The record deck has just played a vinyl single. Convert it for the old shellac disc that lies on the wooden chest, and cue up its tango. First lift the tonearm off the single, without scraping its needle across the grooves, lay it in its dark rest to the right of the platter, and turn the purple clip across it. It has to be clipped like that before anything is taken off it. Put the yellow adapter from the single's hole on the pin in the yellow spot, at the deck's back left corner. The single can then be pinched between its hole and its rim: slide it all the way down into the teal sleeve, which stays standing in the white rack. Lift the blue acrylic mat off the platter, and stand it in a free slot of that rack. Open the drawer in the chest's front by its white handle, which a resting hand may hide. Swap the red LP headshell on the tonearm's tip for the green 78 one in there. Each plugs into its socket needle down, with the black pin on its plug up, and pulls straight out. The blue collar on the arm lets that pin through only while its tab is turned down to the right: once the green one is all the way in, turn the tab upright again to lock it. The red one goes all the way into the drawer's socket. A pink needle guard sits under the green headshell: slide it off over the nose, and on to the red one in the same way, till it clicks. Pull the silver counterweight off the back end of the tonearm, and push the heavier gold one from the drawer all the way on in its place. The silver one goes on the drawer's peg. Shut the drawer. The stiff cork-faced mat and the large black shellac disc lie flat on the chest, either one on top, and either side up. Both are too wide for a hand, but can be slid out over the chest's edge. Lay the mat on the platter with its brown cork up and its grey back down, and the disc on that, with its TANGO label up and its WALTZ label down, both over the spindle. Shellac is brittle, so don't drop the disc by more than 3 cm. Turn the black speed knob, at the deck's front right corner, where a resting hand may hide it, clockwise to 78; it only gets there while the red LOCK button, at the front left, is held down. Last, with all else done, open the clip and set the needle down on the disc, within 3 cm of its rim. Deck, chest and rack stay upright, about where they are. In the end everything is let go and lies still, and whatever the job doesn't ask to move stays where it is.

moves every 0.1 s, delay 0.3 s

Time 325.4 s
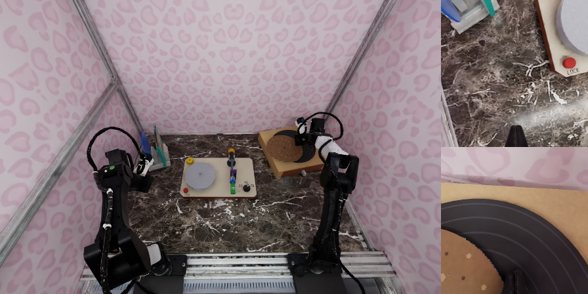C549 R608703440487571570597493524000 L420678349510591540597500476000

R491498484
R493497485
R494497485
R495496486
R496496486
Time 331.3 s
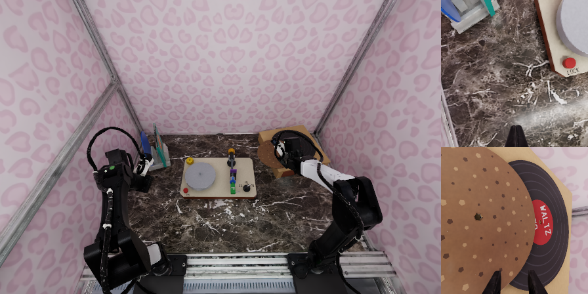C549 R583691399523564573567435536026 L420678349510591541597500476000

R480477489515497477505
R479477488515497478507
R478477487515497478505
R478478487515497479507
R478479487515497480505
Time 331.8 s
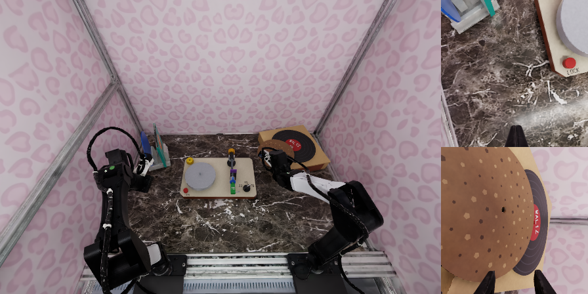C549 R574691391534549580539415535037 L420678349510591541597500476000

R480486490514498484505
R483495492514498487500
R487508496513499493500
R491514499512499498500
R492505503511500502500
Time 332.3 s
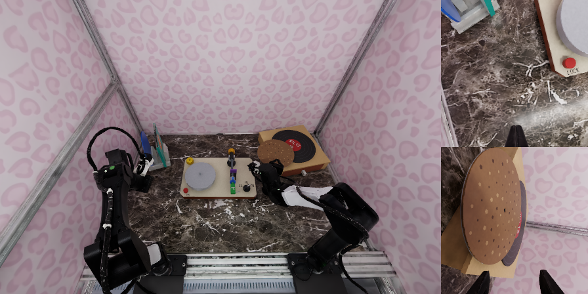C549 R565690383538530587511405528046 L420678349510591541597500476000

R493501506511500504500
R493500507511499505500
R494506506509499504500
R495508505507499504500
R496503506506499504500
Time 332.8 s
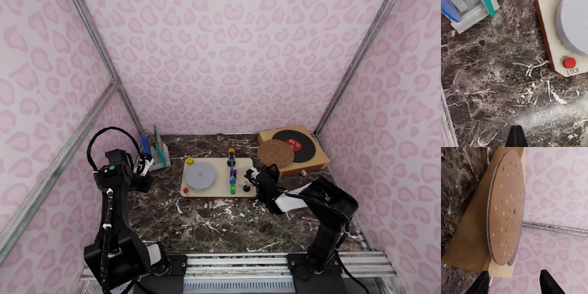C549 R563697382540521589504402521047 L420678349510591541597500476000

R497501507506499504500
R498502508505499503500
R498504508504499502500
R498504509503499502500
R497500509504498503500
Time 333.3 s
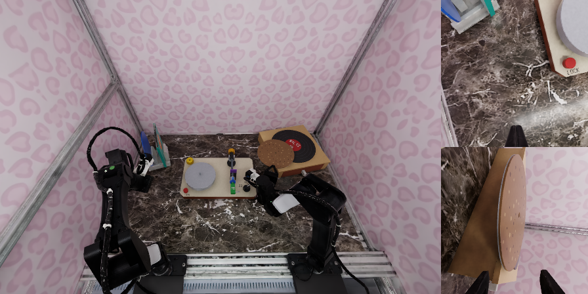C549 R563701382539518590505402518047 L420678349510591541597500476000

R495498508504498503500
R494496507504497503500
R493497507504497503500
R493497507503497503500
R494498506503498503500
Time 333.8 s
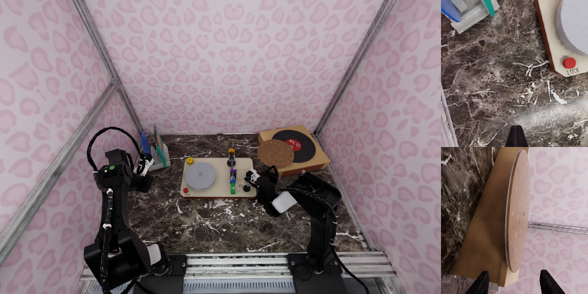C549 R564703383540518590504402518047 L420678349510591541597500476000

R495497506503498503500
R496497505503499502500
R497497503
R498498502
hold
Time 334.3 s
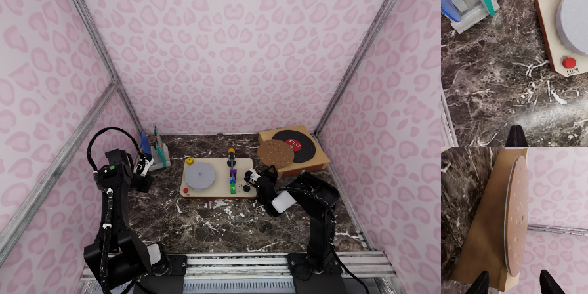C549 R563703384538517591505401516047 L420678349510591541597500476000

hold
hold
hold
R502503504499499500500
R503504508
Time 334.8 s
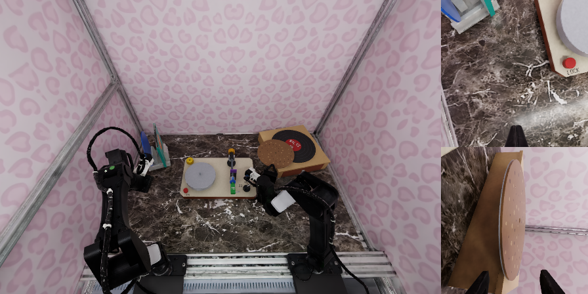C549 R562702385538516591506401514047 L420678349510591541597500476000

R505505512
R504504512
R503503511
R502502509
R501501506
R502501505
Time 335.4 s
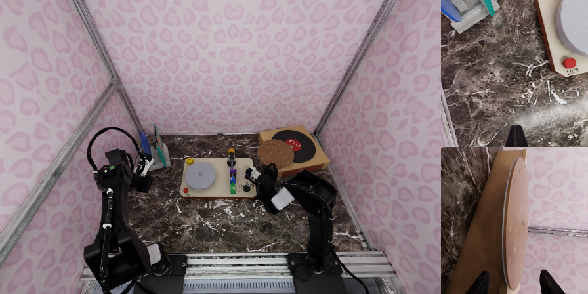C549 R564703388538517591506401516047 L420678349510591541597500476000

R502502506
R504502508
R503501506
R501499503
hold
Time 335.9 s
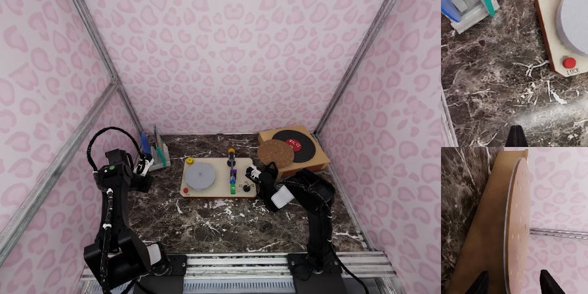C549 R565705391537517591506401516047 L420678349510591541597500476000

R499499501
hold
R499499501500500501460
R500499501500500501460
R500499500500500501474
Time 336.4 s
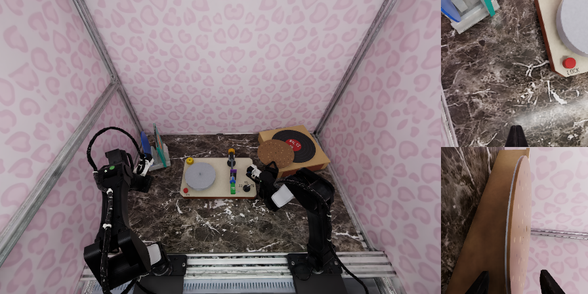C549 R566705392537517591506401516047 L420678349510591541597500476000

R500501499499500500494
R501502499499500500494
R501502499499500500495
R501502499
R501502499
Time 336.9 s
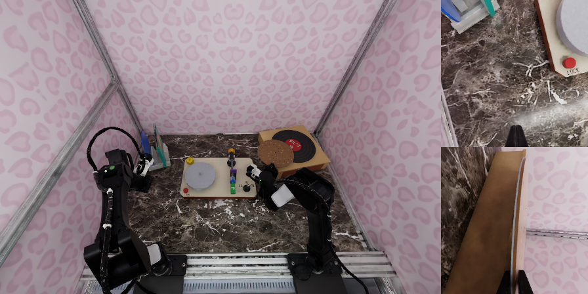C549 R565704392537516591507401515006 L420678349510591541597500476000

R501502499
R501502499
R501502499
R501502499
R501502499
R501502499
R501502499
R501502499
R501502499
R501502499
R501502499
R501503499
R501503499
R501502499
R500502499
R500502499
R500502499
R500502499
R500502499
R500502499
R500502499
R500502499
R500502499
R501496499
R501490499500500499495
R500481498501500498495
R500473498503501498495
R498456496506501498495
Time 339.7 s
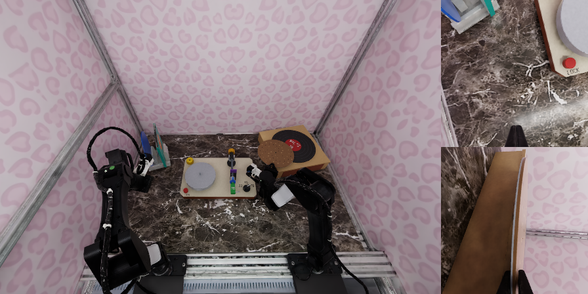C549 R565704392537517591507401515006 L420678349510591541597500476000

R497441494508501497495
R492428493509500496496
R485421493510499496500
R466420494511495499500
R471434498512496501500
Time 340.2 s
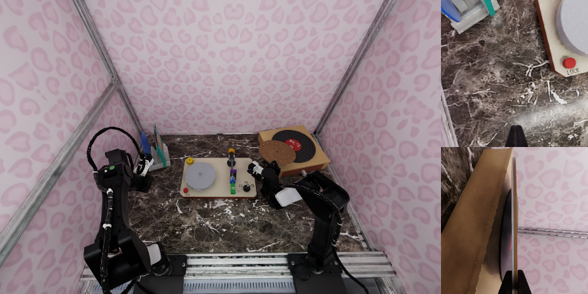C549 R566694390537516591505401516004 L420678349510591541597500476000

R460436499512494503497
R460444498511494503497
R455442496512493505497
R453438495513493507497
R468442498513496508497
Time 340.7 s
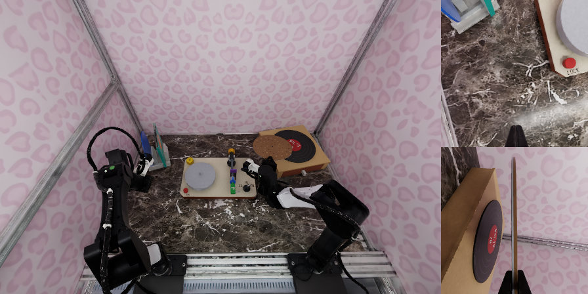C549 R556681387530515594497401517004 L420678349510591541597500476000

R468446497513496508497
R466449495513496508497
R457448492513494509497
R464450495513495509497
R464456495513495509497
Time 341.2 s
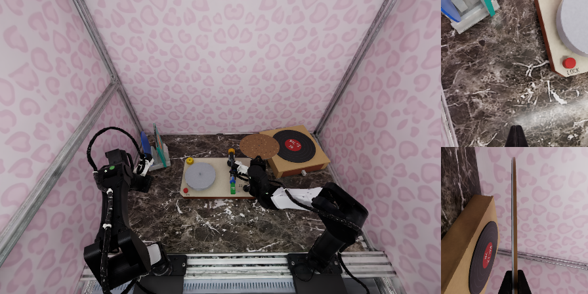C549 R541676384518515597494402517004 L420678349510591541597500476000

R462462494512495509497
R454465492511494509497
R461463494512495510497
R463464494512495511497
R463467492512495511497
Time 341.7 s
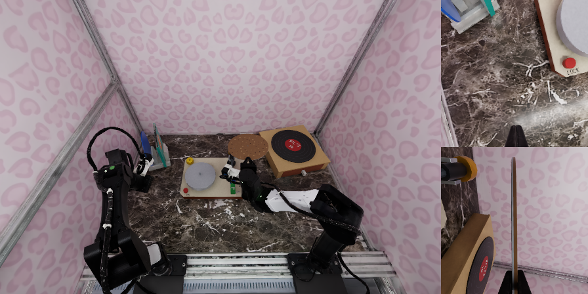C549 R527673379508514599492401515004 L420678349510591541597500476000

R454468490512494512497
R461465492512495513497
R463466492512495514497
R463468491512495515497
R456472488512494515497
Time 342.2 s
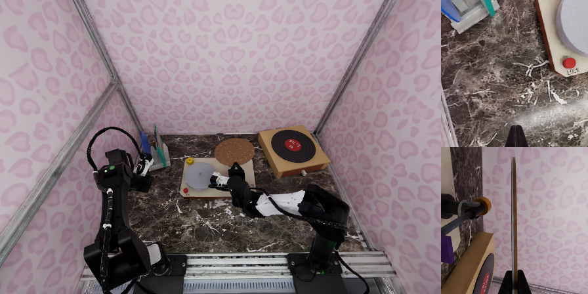C549 R512677374497515599488402514004 L420678349510591541597500476000

R462470490511495515497
R463471490511495515497
R464472490511495516497
R457476488511494517497
R463474489510495516497
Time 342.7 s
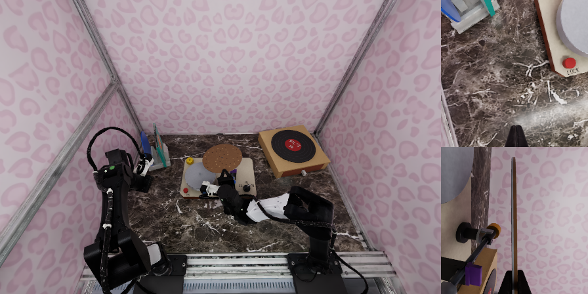C549 R500682369488514598486402513004 L420678349510591541597500476000

R464476489510495516497
R464477489510495517497
R459481487510494517497
R466478488509495516497
R469478489509495516497
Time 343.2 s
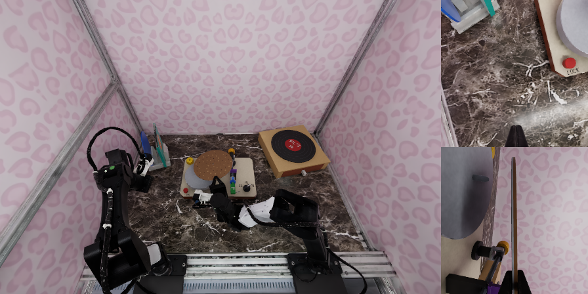C549 R490689364481514597486402511004 L420678349510591541597500476000

R472476492509496517497
R472476493509496518497
R477478495509497517497
R482480496508498515497
R485482497507499513497
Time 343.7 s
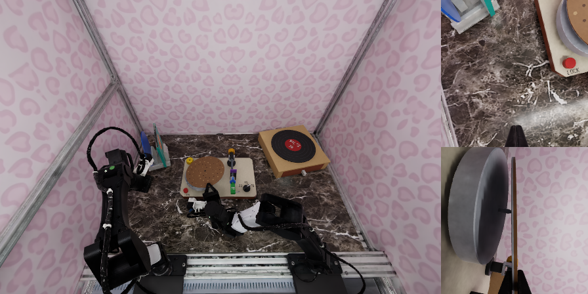C549 R482697359474513596486401510004 L420678349510591541597500476000

R487484497507499511497
R487485497506499510497
R488487496506499509497
R489489496505498507497
R489492496505498506497
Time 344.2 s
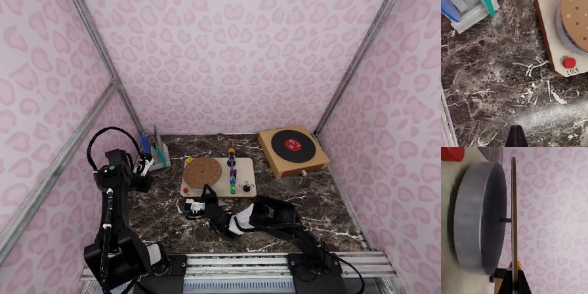C549 R479699359473509596493400507004 L420678349510591541597500476000

R490493497505498506497
R490493497504498505497
R490492496504498504497
R489492496504498503497
R490492496504498503497
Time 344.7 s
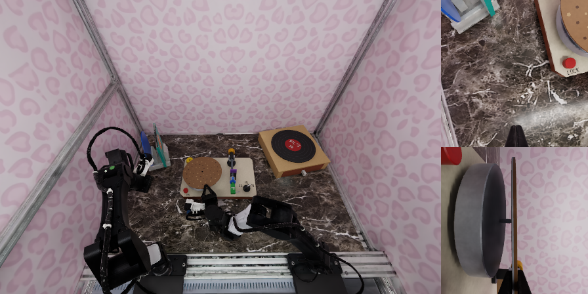C549 R479700359473506596497400506004 L420678349510591541597500476000

R490492497504498503497
R490492497504498503497
R491491496503498503497
R493491496503498503497
R494491497502499504497
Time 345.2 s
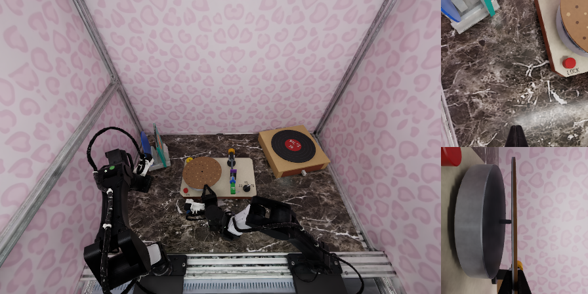C549 R479700359473505596497400505004 L420678349510591541597500476000

R496491499502500504497
R499490501501500504497
R500489502501501505497
R500489501501501505497
R500490501501501505497
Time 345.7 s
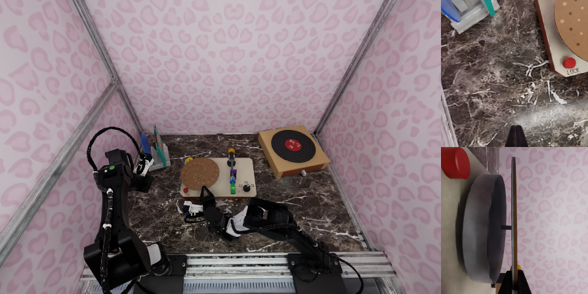C549 R476701358471504596495400503004 L420678349510591541597500476000

R500490501501501504497
R501491502501501504497
R501492502501501503497
R501494502
R501495502
R501496501
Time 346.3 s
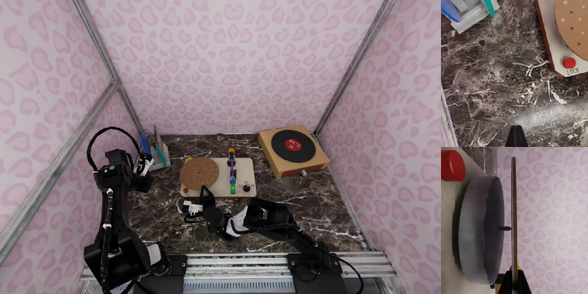C549 R476700358471503596497400503004 L420678349510591541597500476000

R502497501
R501498501
R501498501
R501498501
R501498501
R502500503
R503501504
R503501504
R502501502
R502502501
R502502501
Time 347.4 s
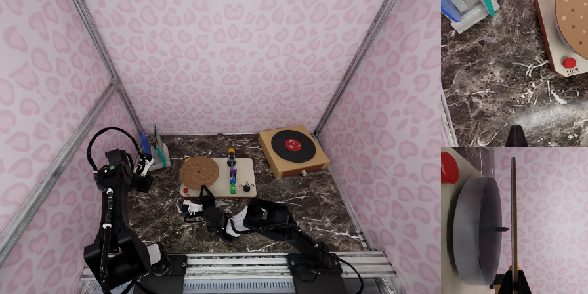C549 R476699358471502596499400502004 L420678349510591541597500476000

R501505501
R501507501
R501509501
R501512500
R501516500
R501520500
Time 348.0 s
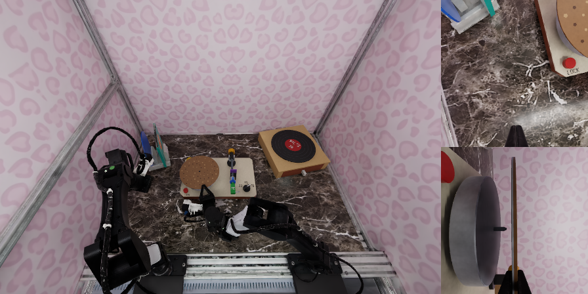C549 R476698358471501596500400502004 L420678349510591541597500476000

R501523500
R501527500498499497497
R501528501498500496497
R500526500498500497497
R500523500499499497497
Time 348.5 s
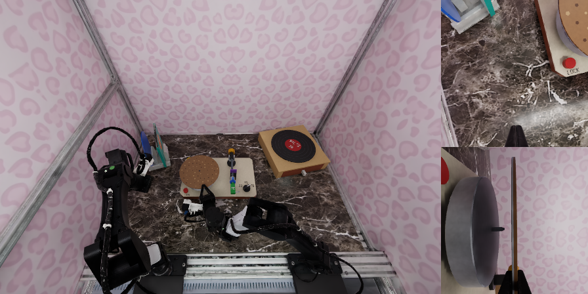C549 R476698358471500596502400501004 L420678349510591541597500476000

R500520500499499497497
R500517500
R500517501499500497497
R500518500499499497497
R500518500499499496497
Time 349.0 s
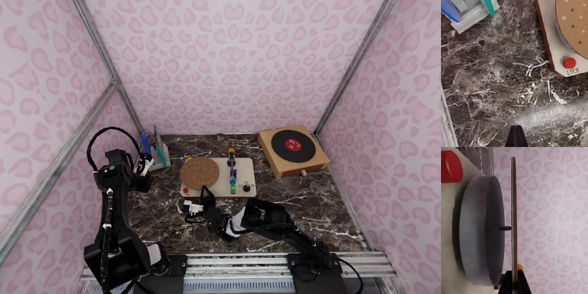C549 R476701358471501596502400501004 L420678349510591541597500476000

R500516500499499496497
R500511500
R500505500
hold
hold
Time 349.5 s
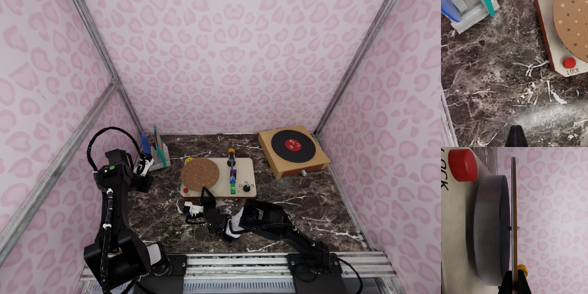C549 R476704358471502596500400502004 L420678349510591541597500476000

hold
R500501500500500499524
R500501500500500499524
R500501500500501499517
hold
R501503500
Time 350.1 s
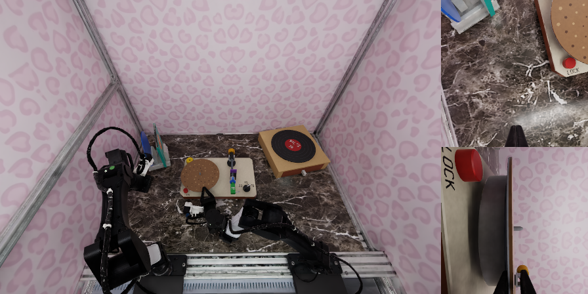C549 R476705358471502596500400502019 L420678349510591541597500476000

R501504500
R504504493
R507504485
R510493480
R510481473
R514455479499500501500
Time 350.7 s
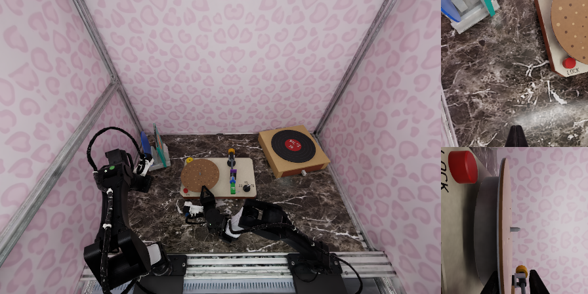C549 R476704358471501596501400501027 L420678349510591541597500476000

R519432488498501503500
R529438502497503504500
R535457510495504503500
R540483515493503499500
R532501513493502496500
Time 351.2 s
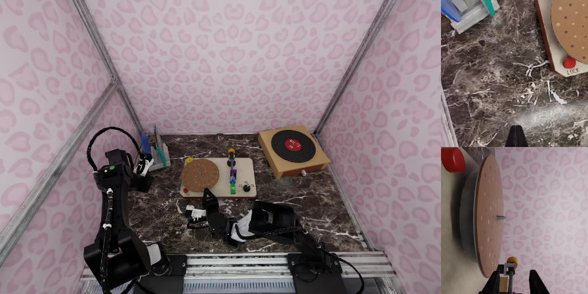C549 R481693351470502595500400502027 L420678349510591541597500476000

R530498512493501498495
R529491511493501500495
R535485513492501502500
R528486510494501502500
R530490511493501502500
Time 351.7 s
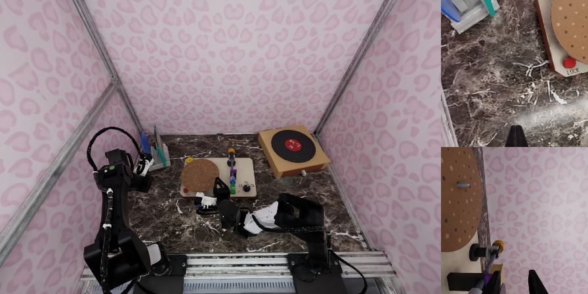C549 R494683358476507597502400507024 L420678349510591541597500476000

R532496510492501501500
R538496512491501501500
R530495509492501502500
R530495510492501503495
R532499510491501502495
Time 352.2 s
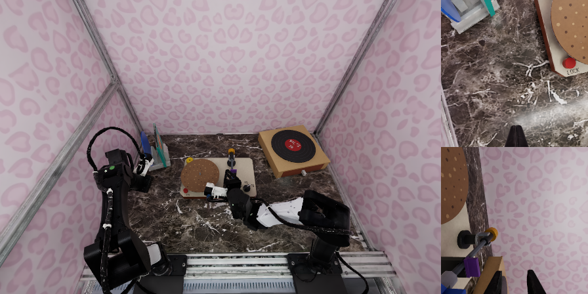C549 R505676364479512597506401513023 L420678349510591541597500476000

R537499511490501503500
R531499508491501503500
R530500507491501503500
R531503508490501503500
R536501511489502505500
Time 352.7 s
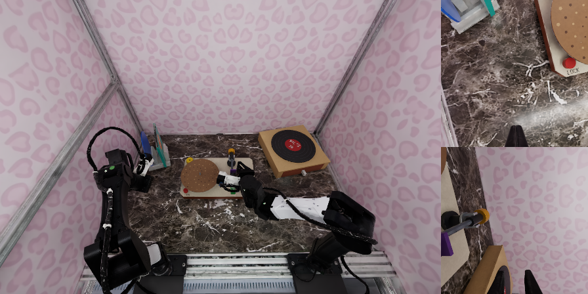C549 R519671371483518597512403520018 L420678349510591541597500476000

R530499508491502505500
R528498508491502506495
R528497510491502507495
R533493513490503508500
R527490510493502508500
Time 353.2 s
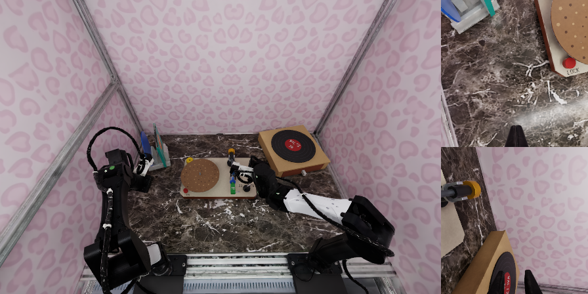C549 R533670378488526596517406528017 L420678349510591541597500476000

R525491509493502509500
R527494510492502509500
R533494513491503510500
R526493509493503509500
R524494508493503510500
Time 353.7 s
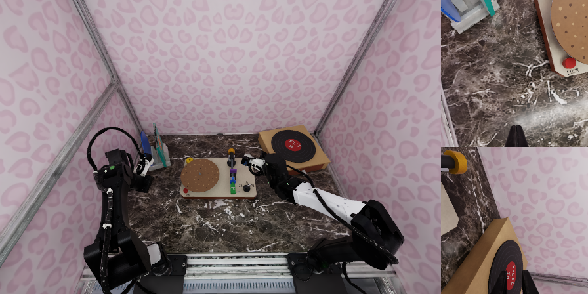C549 R545669384492535593525410536014 L420678349510591541597500476000

R525496508493503511500
R532495513492504512500
R526496510493504510500
R522501510492503510494
R523508511491503511494
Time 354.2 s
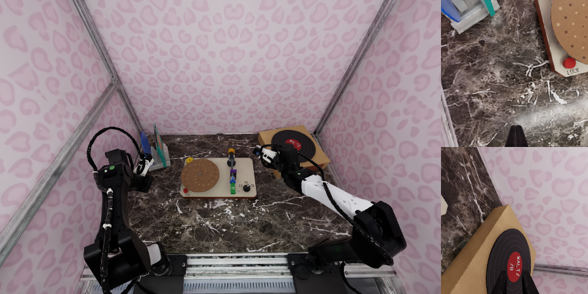C549 R559668391495542590537416541014 L420678349510591541597500476000

R530511514489505512500
R525508510491505510500
R522507510492504511500
R523508511492504512500
R529510515491506514500
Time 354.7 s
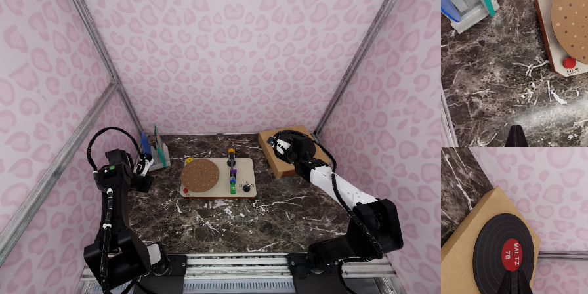C549 R574668398500549587550424543006 L420678349510591541597500476000

R522508510492505511500
R520509509492505512500
R522510509492505513500
R528512514492507515500
R535515514491509516500
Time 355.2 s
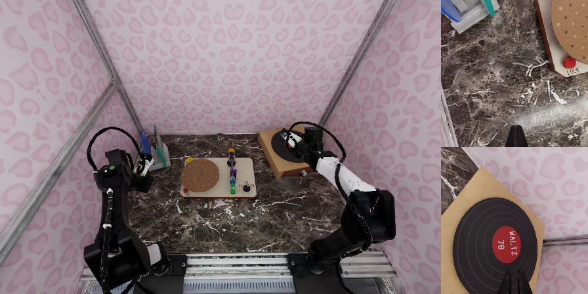C549 R587670404502555583562434543006 L420678349510591541597500476000

R532516514491509516500
R528516513491508516500
R527517513492508517495
R527519513492508518495
R527519512492508517500
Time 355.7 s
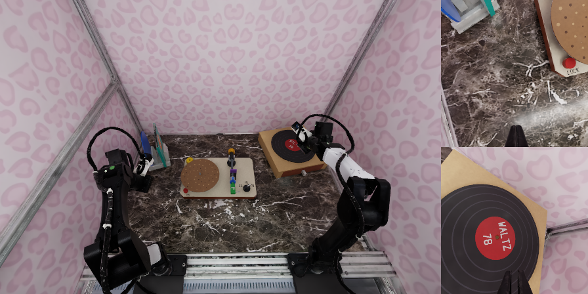C549 R601674412503562578575447539006 L420678349510591541597500476000

R526520512492508518500
R526521511493509518500
R524521510493509518500
R525523510493509518500
R525523511493509518500
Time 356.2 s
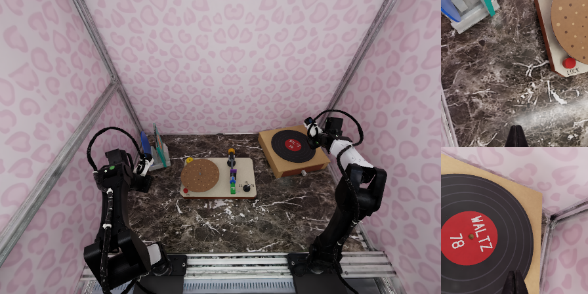C549 R616681420502567574588463531000 L420678349510591541597500476000

R523522511493509518500
R512517504494506514500
R507517501494504513500
R504516500495504512500
R506515503496504511500
